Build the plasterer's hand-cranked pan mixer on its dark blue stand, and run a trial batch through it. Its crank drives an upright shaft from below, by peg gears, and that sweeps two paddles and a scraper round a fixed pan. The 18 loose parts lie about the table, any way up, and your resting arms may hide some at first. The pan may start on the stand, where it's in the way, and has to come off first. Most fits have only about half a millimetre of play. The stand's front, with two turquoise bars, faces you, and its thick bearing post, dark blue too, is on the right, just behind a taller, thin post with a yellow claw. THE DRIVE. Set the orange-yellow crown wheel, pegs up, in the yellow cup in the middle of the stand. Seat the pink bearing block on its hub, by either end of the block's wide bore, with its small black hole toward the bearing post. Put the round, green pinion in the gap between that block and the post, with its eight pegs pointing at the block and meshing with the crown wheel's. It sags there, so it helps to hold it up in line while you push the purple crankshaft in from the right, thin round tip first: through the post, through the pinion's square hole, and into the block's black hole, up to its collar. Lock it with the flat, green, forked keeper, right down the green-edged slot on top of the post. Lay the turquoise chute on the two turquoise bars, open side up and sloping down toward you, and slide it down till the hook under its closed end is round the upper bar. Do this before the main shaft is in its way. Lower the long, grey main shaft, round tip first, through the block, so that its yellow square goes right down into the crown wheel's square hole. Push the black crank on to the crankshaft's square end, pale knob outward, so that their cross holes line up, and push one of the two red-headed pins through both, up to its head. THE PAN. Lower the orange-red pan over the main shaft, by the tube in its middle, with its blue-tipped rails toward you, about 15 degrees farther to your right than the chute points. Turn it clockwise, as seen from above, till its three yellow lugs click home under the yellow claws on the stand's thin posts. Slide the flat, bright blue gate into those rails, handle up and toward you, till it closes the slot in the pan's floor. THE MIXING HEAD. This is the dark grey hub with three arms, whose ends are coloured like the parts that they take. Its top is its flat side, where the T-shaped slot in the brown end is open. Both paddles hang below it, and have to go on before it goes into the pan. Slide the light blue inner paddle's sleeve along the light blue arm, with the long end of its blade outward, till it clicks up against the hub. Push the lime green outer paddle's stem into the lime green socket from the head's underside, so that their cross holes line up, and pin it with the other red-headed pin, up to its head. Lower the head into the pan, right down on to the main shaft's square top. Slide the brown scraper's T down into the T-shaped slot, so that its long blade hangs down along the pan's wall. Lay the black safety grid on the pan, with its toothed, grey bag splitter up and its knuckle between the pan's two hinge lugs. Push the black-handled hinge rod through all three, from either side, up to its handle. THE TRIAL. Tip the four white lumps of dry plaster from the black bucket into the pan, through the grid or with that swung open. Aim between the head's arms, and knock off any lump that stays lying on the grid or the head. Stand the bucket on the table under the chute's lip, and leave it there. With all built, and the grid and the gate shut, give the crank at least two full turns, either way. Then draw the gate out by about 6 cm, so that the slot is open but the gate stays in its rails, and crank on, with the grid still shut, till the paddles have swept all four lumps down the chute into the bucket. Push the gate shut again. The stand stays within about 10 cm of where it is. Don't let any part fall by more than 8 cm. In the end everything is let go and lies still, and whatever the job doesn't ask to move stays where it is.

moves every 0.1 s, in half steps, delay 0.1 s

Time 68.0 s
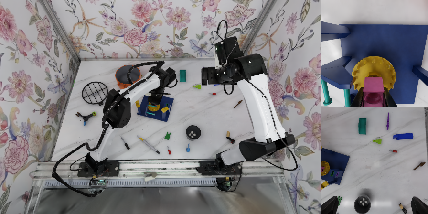C560 R561646370500585552600499501094 L493710379483598506529499596024

L502514500
L500512500
L500510500
L498510500
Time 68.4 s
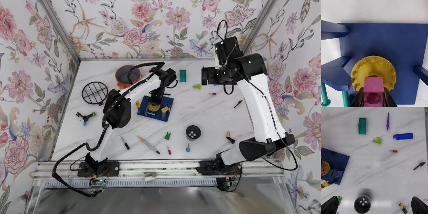C560 R561646370500585552600499501094 L493710379483598506529499596024

L498508500
L498508500
L498508500500502498514
L498508500500502498509
L498508500498500498507
L504500497
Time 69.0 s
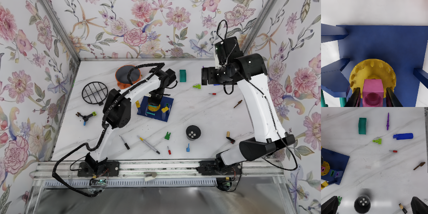C560 R561646370500585552600499501094 L493711379482598507529499596033

L506498497
L506498497
L506498497
L509484495
L511468494
L511456494
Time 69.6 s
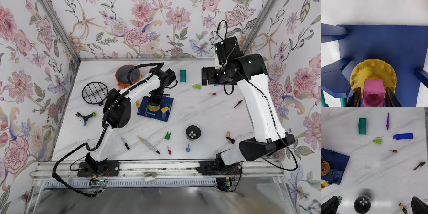C560 R561646370500585552600499501094 L493711379483598506529499596032

L507452493
L501470490
L494488489497502506500
L492500489497502508500
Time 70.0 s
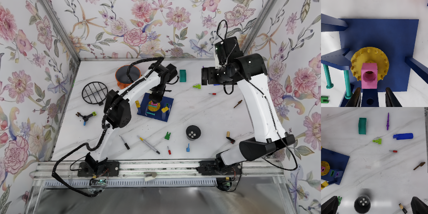C560 R561646370500585552600499501094 L496704380487599507529497596032

L493504493499500506500
L493504495499500506500
L493504495
L494504497
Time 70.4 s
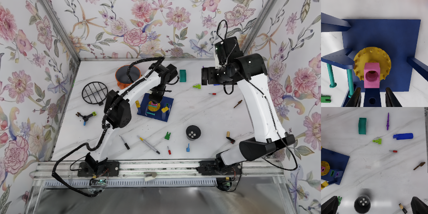C560 R561646370500585552600499501094 L495704378486599506530498595032

L494504499
L494504501
L496502503
L496500503
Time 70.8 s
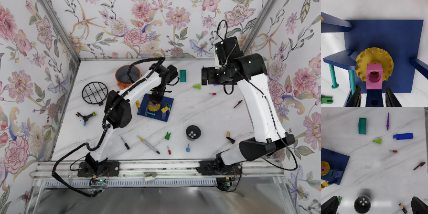C560 R561646370500585552600499501094 L495704378485599506530499595032

hold
hold
hold
hold
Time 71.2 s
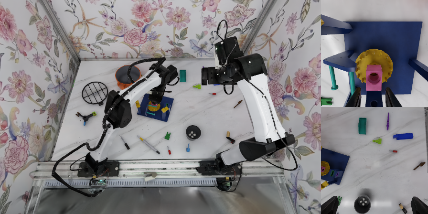C560 R561646370500585552600499501094 L495704378484598506530499595032

L504486501502510500519
L506474503504520499519
L500460498502544502511
L493450493503564504500
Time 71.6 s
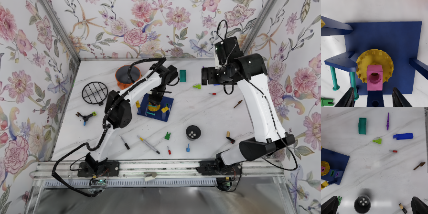C560 R561646370500585552600499501094 L495704378483598506534500594050

L480442483499584508500
L468432474499594510500
L464428474499602510500
L464434474499604510500
